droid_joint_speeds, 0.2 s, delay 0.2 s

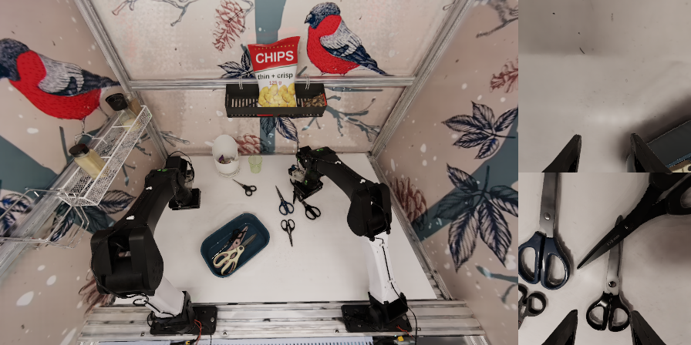R joints 21 135 122 -78 -3 -15, 424 -135 63, -4 5 -100, 56 -83 -6, 44. L joints 5 96 77 -58 2 0, 350 324 123, 22 0 -98, 7 -100 2, 43. Camera -51 62 796, 64 0 -77, -1 -100 -1

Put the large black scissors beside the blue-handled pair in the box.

[0.00, 0.01, 0.03, -0.04, -0.01, -0.01, 0.47, 0.00, 0.00, 0.00, 0.00, 0.00, 0.00, 0.49]
